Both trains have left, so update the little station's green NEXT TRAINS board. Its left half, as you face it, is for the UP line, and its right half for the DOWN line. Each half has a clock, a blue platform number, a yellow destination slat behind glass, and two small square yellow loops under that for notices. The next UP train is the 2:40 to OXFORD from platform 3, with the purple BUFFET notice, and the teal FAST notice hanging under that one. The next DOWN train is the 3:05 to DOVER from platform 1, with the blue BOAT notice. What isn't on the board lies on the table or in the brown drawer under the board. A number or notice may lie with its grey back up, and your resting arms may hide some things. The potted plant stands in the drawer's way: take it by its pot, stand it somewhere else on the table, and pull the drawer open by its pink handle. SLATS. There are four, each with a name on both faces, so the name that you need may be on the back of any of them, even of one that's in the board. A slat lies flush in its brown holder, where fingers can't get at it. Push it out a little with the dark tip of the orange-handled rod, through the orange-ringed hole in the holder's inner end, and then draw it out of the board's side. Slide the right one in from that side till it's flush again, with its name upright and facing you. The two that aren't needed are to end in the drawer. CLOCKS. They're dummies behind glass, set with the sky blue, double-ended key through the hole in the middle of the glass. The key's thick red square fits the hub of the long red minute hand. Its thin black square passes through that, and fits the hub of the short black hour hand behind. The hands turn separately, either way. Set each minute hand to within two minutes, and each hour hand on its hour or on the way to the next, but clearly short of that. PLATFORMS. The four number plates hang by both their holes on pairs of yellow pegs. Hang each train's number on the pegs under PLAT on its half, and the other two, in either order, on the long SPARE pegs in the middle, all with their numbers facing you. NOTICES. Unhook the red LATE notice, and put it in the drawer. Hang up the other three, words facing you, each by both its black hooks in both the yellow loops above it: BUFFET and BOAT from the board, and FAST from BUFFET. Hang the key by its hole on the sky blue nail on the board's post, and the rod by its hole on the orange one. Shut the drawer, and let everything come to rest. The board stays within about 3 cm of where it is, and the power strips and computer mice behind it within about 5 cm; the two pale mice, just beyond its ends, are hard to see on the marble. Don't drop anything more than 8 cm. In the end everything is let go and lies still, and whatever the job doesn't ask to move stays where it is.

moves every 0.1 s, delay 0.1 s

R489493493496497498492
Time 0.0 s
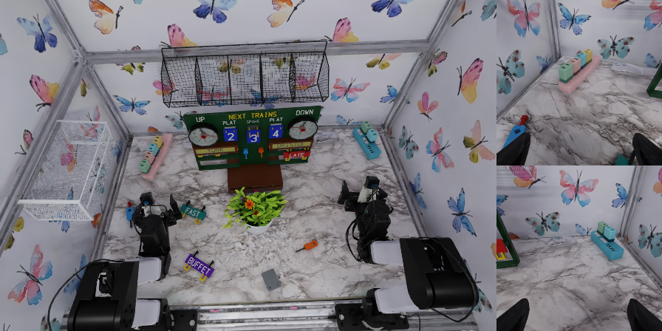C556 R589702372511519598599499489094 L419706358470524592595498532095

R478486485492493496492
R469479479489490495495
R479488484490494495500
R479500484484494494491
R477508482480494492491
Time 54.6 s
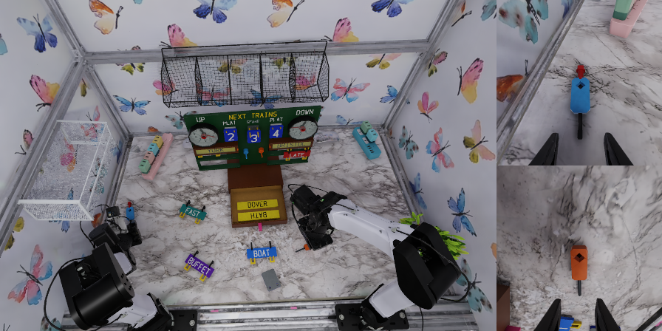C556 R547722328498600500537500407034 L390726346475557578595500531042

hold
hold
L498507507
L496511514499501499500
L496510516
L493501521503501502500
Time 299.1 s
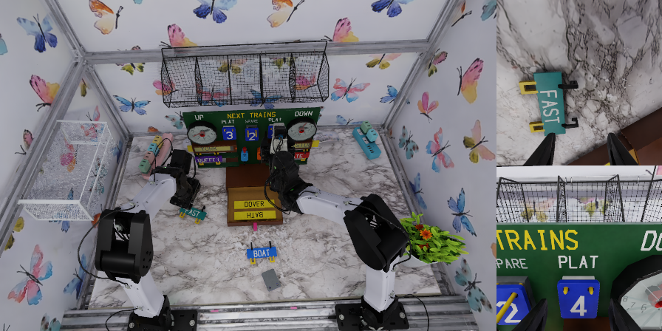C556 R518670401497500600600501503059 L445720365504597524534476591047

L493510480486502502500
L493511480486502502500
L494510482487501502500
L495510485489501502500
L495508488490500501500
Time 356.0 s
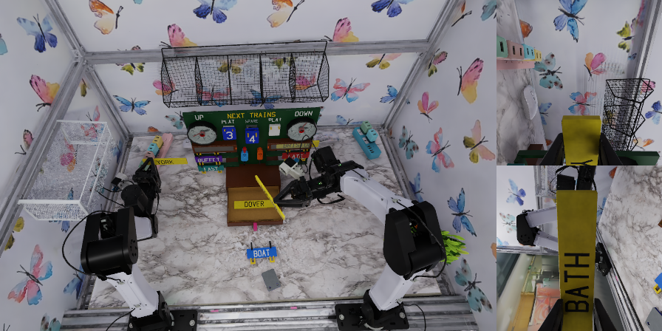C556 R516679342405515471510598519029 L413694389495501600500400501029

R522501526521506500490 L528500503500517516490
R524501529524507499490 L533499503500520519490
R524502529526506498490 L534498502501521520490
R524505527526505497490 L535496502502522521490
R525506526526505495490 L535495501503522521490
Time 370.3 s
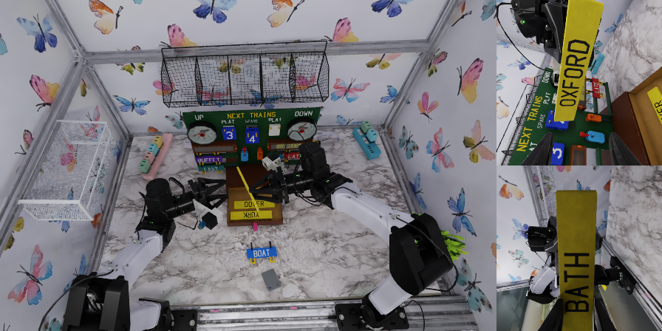C556 R498671344403518483520598493029 L482674352590509543506594467051

R490488505497507503490 L498491495507506493500
R490489504498507502490 L496494496506505493500
R490491502498506502490 L496496497504504494500
R491493503498506502490 L496497497504504494500
R493493505499507502490 L496497497504503495500
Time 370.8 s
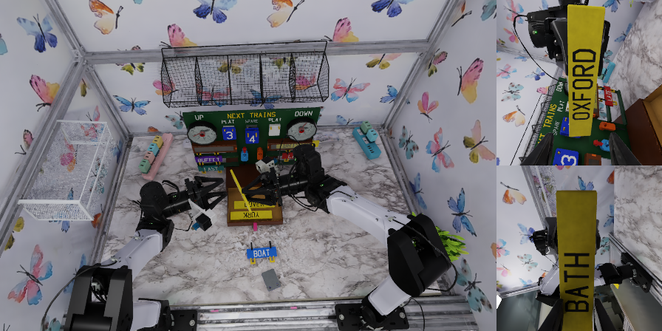C556 R494668342403515482519597483029 L480670351593499537511596476051

R492494505499507502490 L496498497503503495500
R492495505499506502490 L496498497503503495500
R495496506501506502490 L497500498501502496500
R498497508502506502490 L498503498500501497500
R499499509504506501490 L499504498
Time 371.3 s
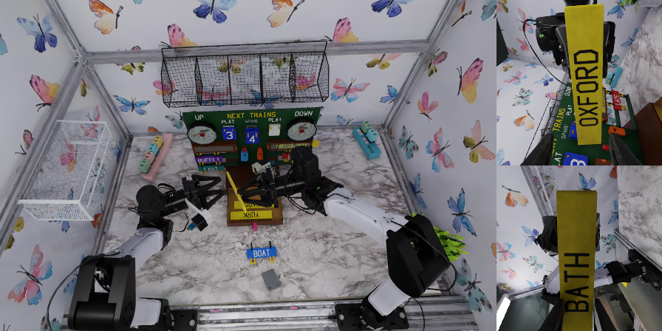C556 R491667341403514482518596477029 L479668350594493533514597481051

R500500509504506501490 L499505499
R500500509504506501490 L499507500497499499500
R500500508504506501490 L499506501497499499500
R500499507504505501490 L499504501
R500498505503503501490 L499502501
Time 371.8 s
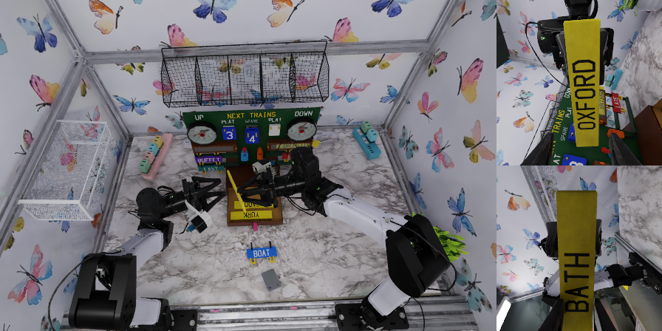C556 R491667342402514485517596477029 L479669349594492532515597480051

R500497503503502501490
R500498501
hold
hold
R501499498
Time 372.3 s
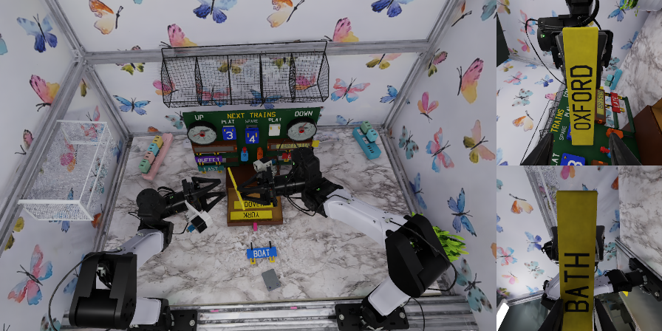C556 R491667344402513489515596479029 L479669349594492533515597480051

R501498498
R501498498
R500498498
R500498499
R500498499
R500498498
R500498499 L507501504499501500500
R500498499 L513502507
R500498499 L515502507498502500500
R500498499 L514499507
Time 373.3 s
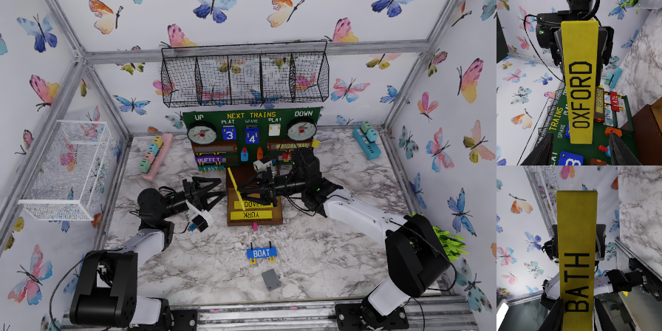C556 R491667343402513489515596479029 L480670350594492533516596478051

R500498499 L512496507
L510496506
L510496506
L510496505
L511496506
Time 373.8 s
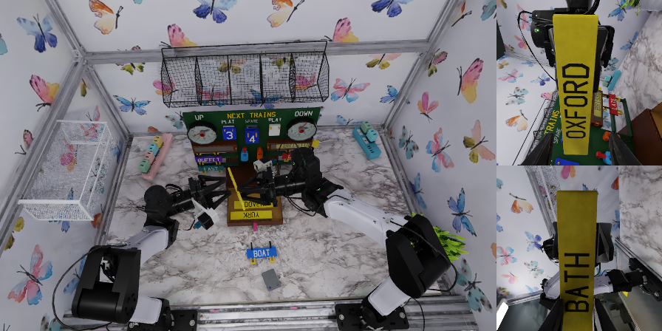C556 R491667343402513489515597479029 L483670352594493533516596476051

L511496505
L511497506
L511496505
L511496505
L508496504
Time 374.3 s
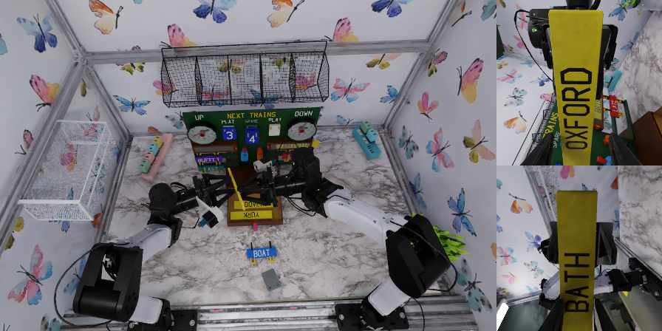C556 R491667343402513488516596479029 L486670353594493533516596476051

L506496504
L504496504
L504496503
L504496503
L505497502
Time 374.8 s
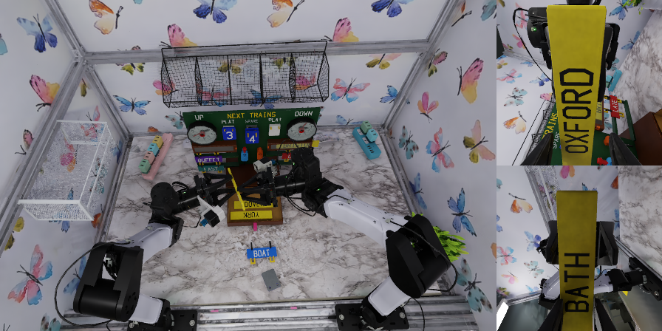C556 R491667343402513488516596479029 L487670353594493533516596476051

L504497501
L503499500
hold
hold
L500500500501500500467
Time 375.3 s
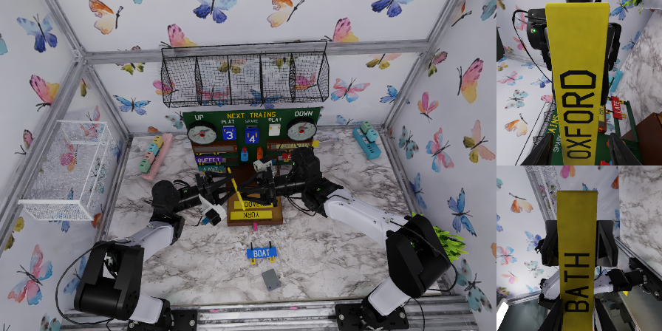C556 R491667343402513488515597479029 L488669354594493532515596478051

L500500500501500500467
L500500500500500500482
L500500499500500500490
L500500500500500500490
L500501500500500500490
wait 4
R500500500500500500515
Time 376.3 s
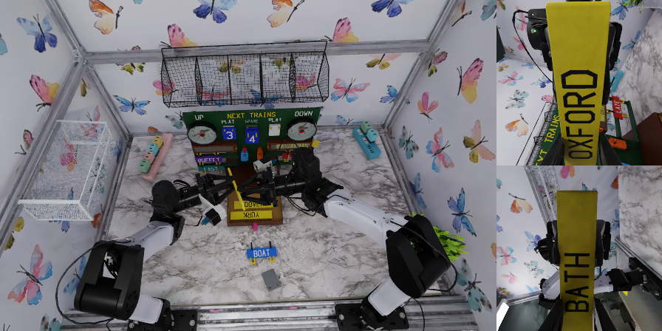C556 R491667343402513488516596479029 L488669354594492533515596478029

R500500500500500500515
R500500500500500500512
L500498499
L500498499
L500498499
R508499501 L500498499
R515498502 L500498499
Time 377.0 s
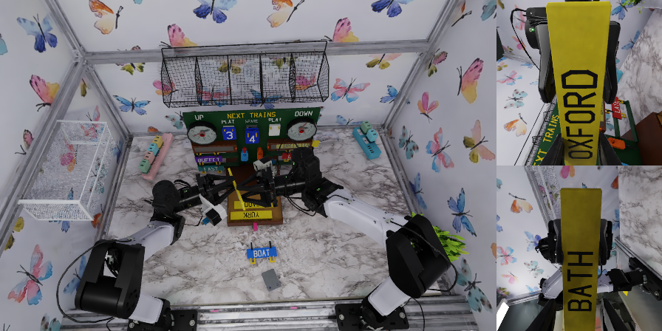C556 R491667343402513488516596479043 L488670354594493533515596477029

R519498502 L500498499
R517502503 L499498499
R515505501
R512510499497500498500
R512511500496500497500
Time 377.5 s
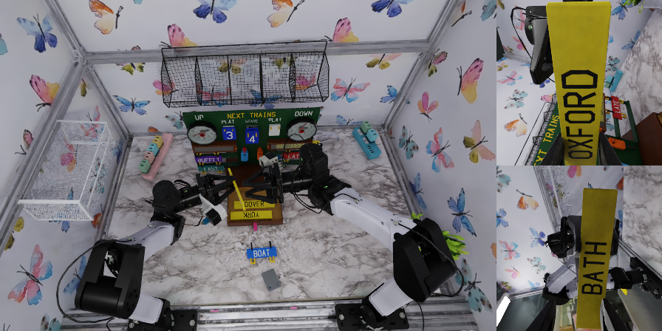C556 R495663344401511488513598482043 L488670354594493533515596478029

R513512500496500497500
R514512500495500497500
R514512500495500497500
R511512499496500497500
R508512498496500497500
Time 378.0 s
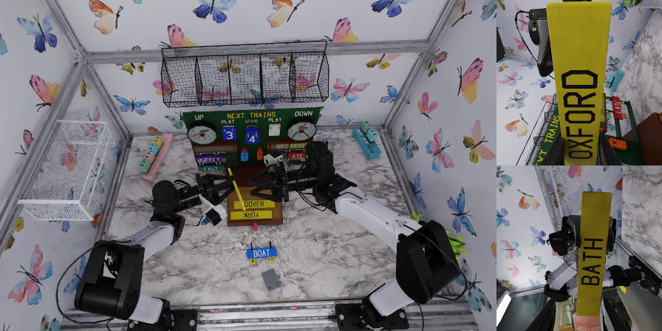C556 R499662345401511488513598483043 L488669354594492532515596478029

R505513498495500497500
R504512499495501498500
R504512499496501498500
R504512499496501498500
R503510500496501498500
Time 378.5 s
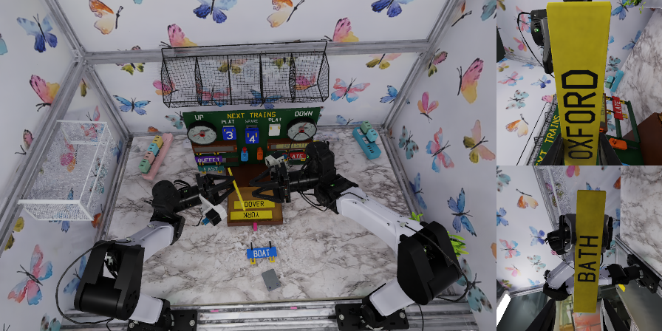C556 R500664344402512487514597482043 L488669354594492532515596478029

R503506501497501499500
R501504500
R501503500
hold
hold
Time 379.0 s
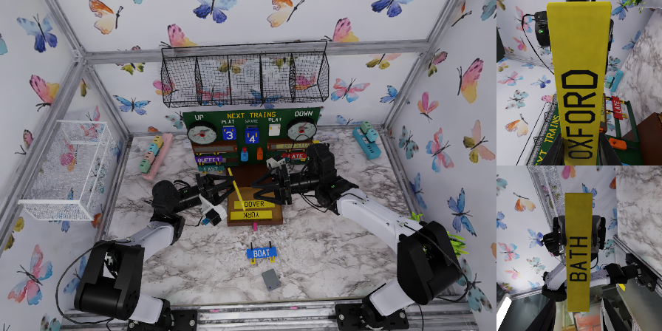C556 R501666344402513488516597479043 L488669354594492532515596478029

hold
R504502504506502500500 L488504509500494500490
R509505507512503500500 L476508518501488501490
R511506509516504500500 L471509523502484502490
R512507511520505500500 L465509528503481502490
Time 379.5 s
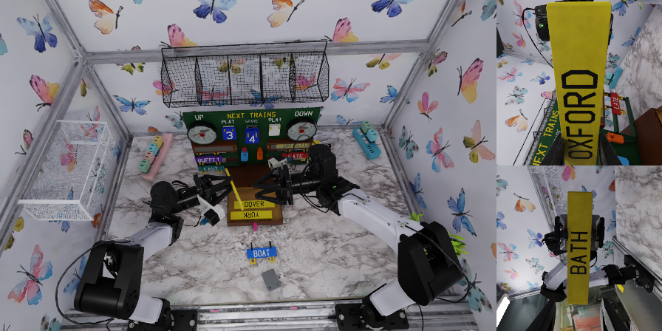C556 R502667345401514490515597482043 L485671355593493537516596478029

R511507513523506499500 L464510530503479503490
R510506513523506499500 L467511528503481503490
R510505514524506499500 L466512529502480503490
R510505515525506499500 L464515530502479503490
R509504515524506499500 L466516529501480503490
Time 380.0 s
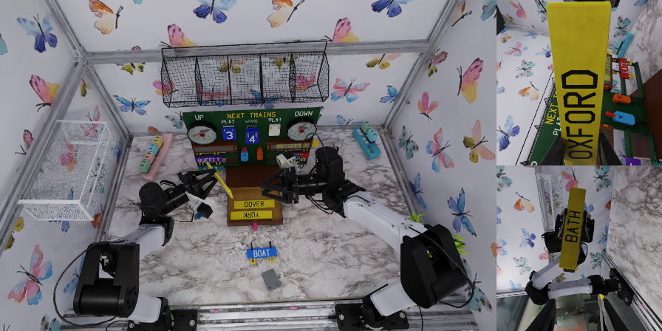C556 R507670348401516498516599501043 L472673364582494557517598486029

R510504516524506498500 L464518531501479504490
R510504516526506498500 L462516532502479504490
R510503515524506498500 L464515529502480504490
R510504515524506497500 L463514531502479504490
R511504516525506497500 L462511531503478504490
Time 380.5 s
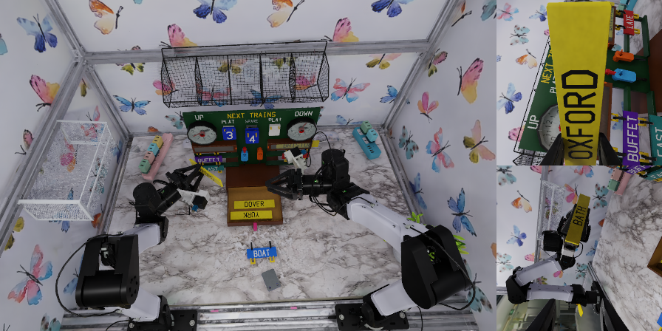C556 R511673352402517507518596523043 L460679373567497574516598489029

R510503515524506497500 L464508529504480504490
R511503515524506496500 L460507531504479505490
R511503516525506495500 L459504533505478505490
R510502515524506495500 L462501532506480505490
R511503515524506495500 L460503532506479506490
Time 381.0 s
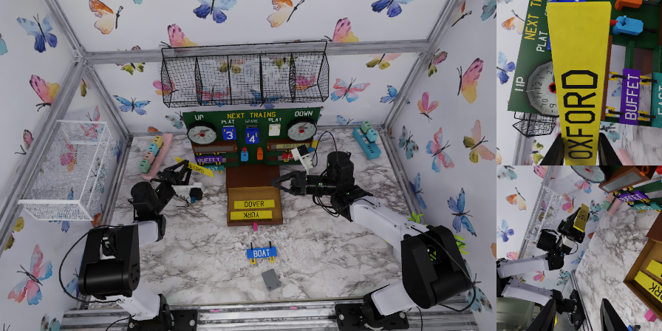C556 R515676356403517517523587544043 L447685382548501588513599492029

R511504516524506494500 L458503532505478506490
R511502515523506495500 L460502530505480506490
R511502516524506494500 L459502530505479506490
R512503516524507493500 L457503531505478506490
R511503515522506494500 L460503528505480506490
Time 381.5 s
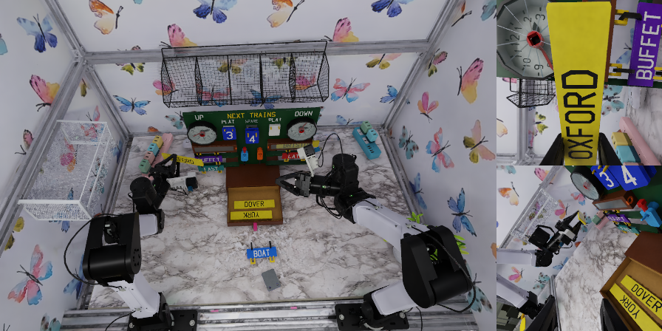C556 R519678360405517526530573561043 L435689391526503596508600495029

R512503516523507493500 L458503529505479506490
R512503516523507492500 L456503529505478506490
R511503516522506492500 L459501527505479506490
R513504517523507491505 L469499518504485505490
R515505519525508490505 L480496510504490503490
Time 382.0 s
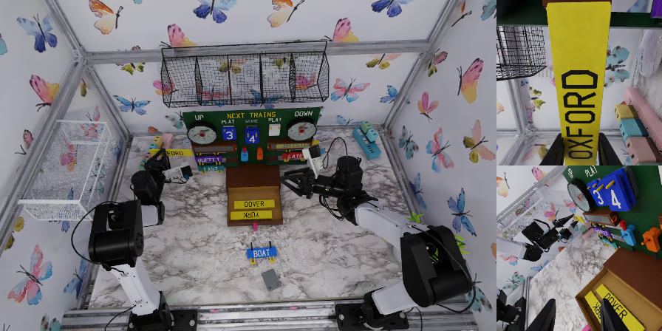C556 R524680364408517535539555574044 L422693400504504600503600496029

R517508520527509488500 L487495506504494502490
R517509521528509487500 L491495506504496502490
R517509522528509486500 L493495506504498501490
R517510522527509485500 L493495506504498501490
R518512522526510484500 L494496505503498501490
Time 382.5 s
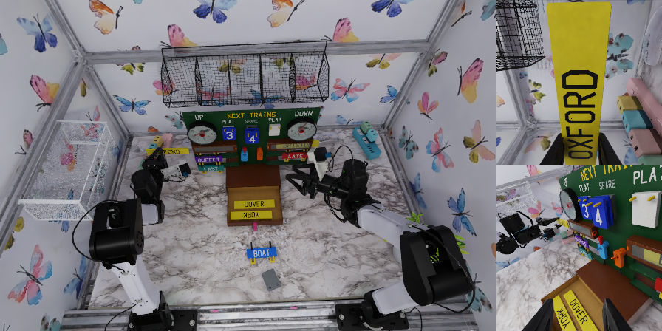C556 R529681369413515548550525583048 L419693401499503600501600497029

R518513522526510483500 L496497503
R518513522525510482500 L498497501
R518513522525511482500
R519512521524511482500
R519512520524511481500
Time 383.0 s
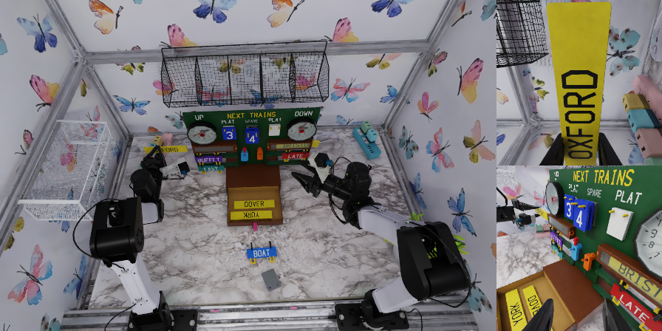C556 R535684375421513560559490580048 L418692402497500600500600500029

R519511521523511481500
R519510520523511480500
R519510520522512479500
R519510519521512479500
R519510519520512479500
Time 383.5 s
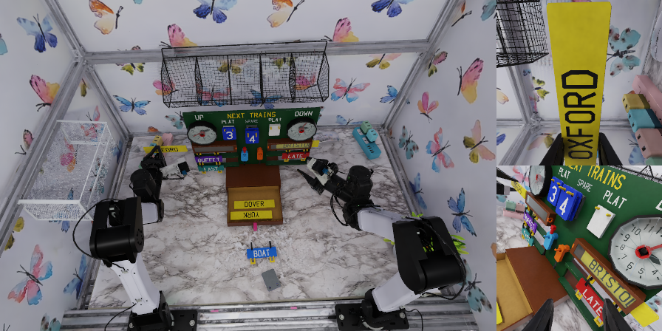C556 R541686380429511570561460568048 L418692402497500600500600500029

R520511518520512478500
R520511518519513478500
R519511517519513477500
R519510516518513477500
R518509516517513477500
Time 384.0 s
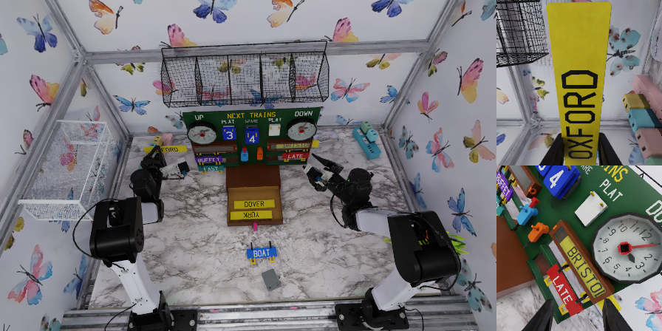C556 R547689385441508581553428545048 L418691402497500600500600500029

R519509515516514476500
R519509515516514476500
R518509514515514476500
R517510513514514476500
R513508510510511482500
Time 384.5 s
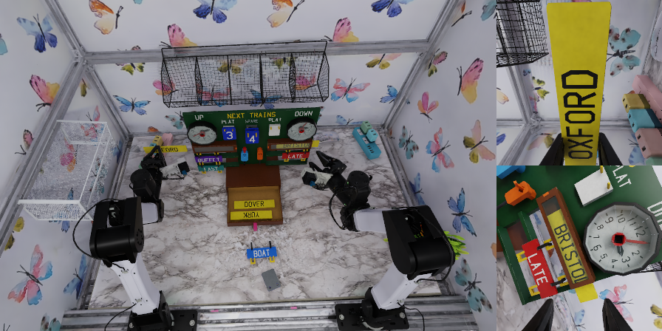C556 R552690390454504589535409523048 L418691402497500600500600500029

R513507509509511483500
R511507508508510484500
R510508508508510484500
R509510509507510482500
R508510509508511481500
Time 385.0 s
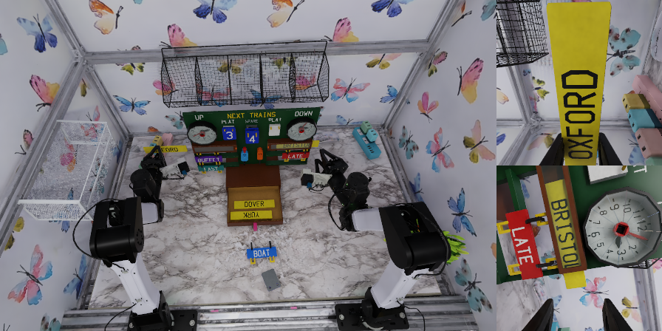C556 R557691392464501593518402508048 L418692402497500600500600500029

R507508508507510483500
R505506507505508488500
R504503505503506493500
R503503504502504496500
R501504504502503498500
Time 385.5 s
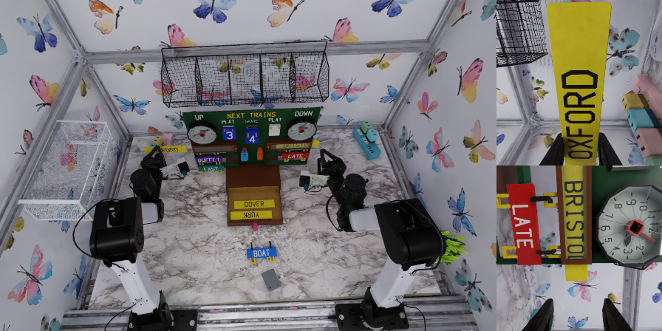C556 R558692394471501596503400501048 L418692402497500600500600500029

R500503504
R500504504
R500504503
R500500503
R500498502
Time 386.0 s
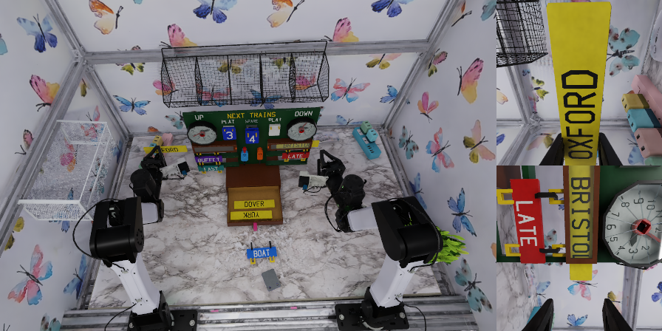C556 R559694394473500596501400501048 L418692402497500600500600500029

R500497502
R499498501
hold
hold
hold
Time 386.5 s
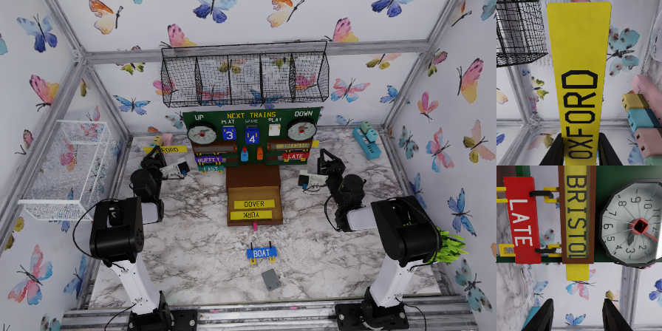C556 R559693395474499596501400499048 L418692402497500600500600500029

hold
L505500500
L508500500
L511500500
L512500500
L514500500
L511500499
L508500499
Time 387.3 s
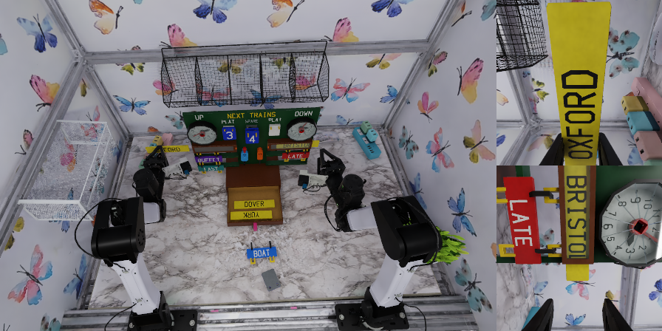C556 R559693395474499596501400499048 L420692403496500600500600500029

L507500499
L507500499
L507500499
L506500499
L506500498
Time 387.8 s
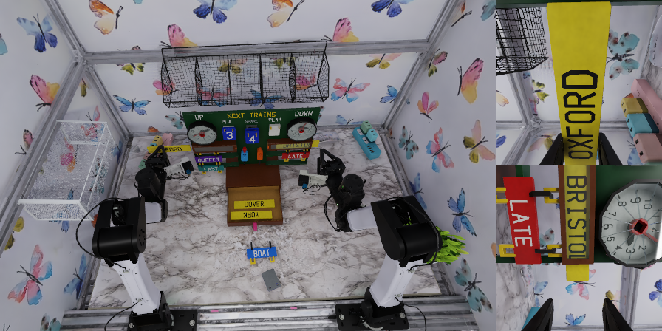C556 R559693395474499596501400499048 L421692403496500600500600500029

L505500498
L503500498
L501500498
L501500498
L501500498
L501500498
L501500498
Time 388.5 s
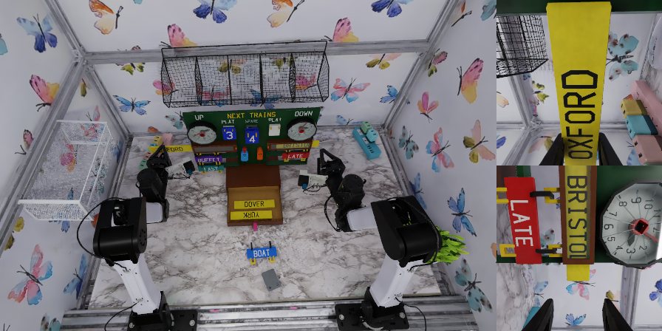C556 R559693395474499596501400500048 L422692403496501600500600499029

hold
L501497500
L501497500
L501497500
L500497500
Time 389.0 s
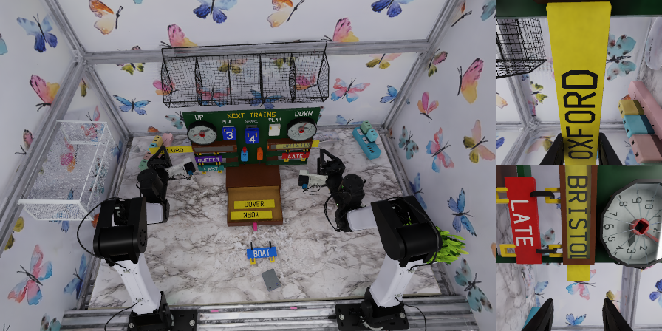C556 R559693395474499596501400500048 L423693402496501600500600499029

L500497500
L499497500
L499497500
L500497500
L500497500
L500498500
L500498500
L498497500
L497497500
L497498500
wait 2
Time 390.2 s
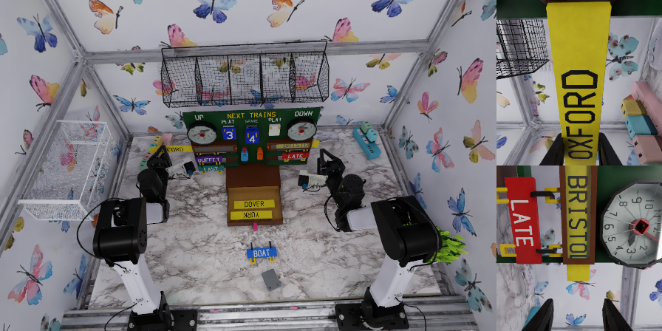C556 R559693395474499596501400500048 L423692402496500600500600500029

hold
L503500500
L506501501
L506501501500501500490
L506501500
L508501500
L509501500
L509501500
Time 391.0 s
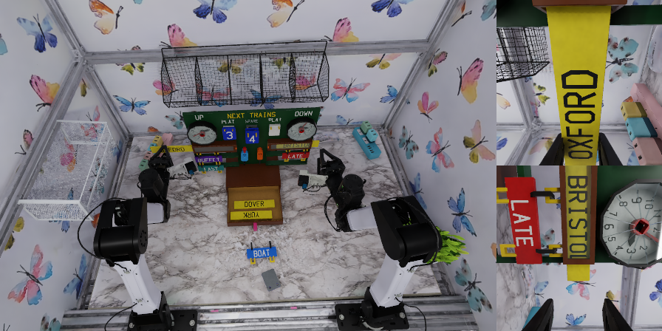C556 R559693395474499596501400500048 L424692402497500600500600500029

L505501500
L502501500
hold
hold
L508501500
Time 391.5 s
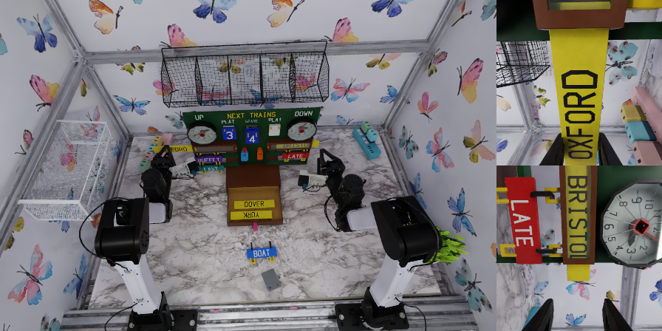C556 R559693395474499596501400500048 L426692403497500600500600500029

L516501500
L522501500
L524501500
L520501500
L516501500
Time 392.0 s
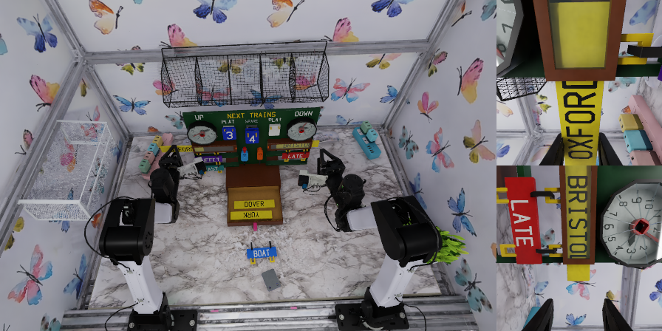C556 R559693395474499596501400500048 L433692403498500600500600500029

L512500500
L510500500
L509500501
L510501501
L511500501
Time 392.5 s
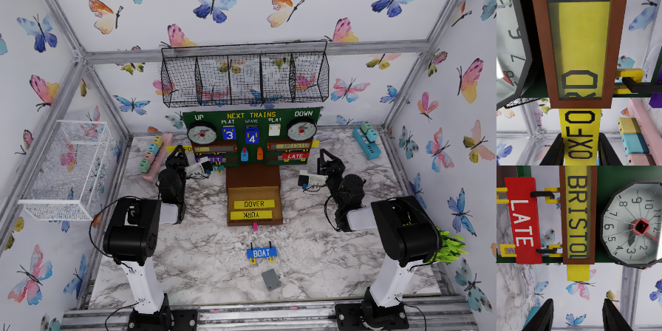C556 R559693395474499596501400500048 L438692403496500600500600500029

L510500501
L512500502
L515500502
L516500502
L516500502
